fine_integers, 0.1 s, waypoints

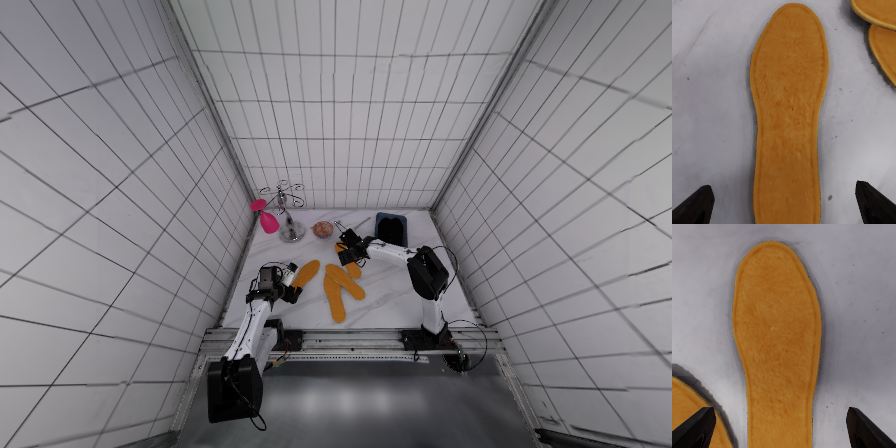R 357 -5 55, 38 15 -91, 37 -93 0, 89. L 206 266 53, 50 -29 -82, -50 -86 0, 94. Camera -130 70 888, 64 -1 -76, -1 -100 0
35719,-549,5494,-29450,-5649,-6230,8890,20640,26572,5349,27532,-7408,8713,9360

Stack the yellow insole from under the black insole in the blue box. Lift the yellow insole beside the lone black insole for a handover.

35726,-589,5462,-29531,-5594,-6119,9034,20701,26617,5308,27532,-7370,8647,9360
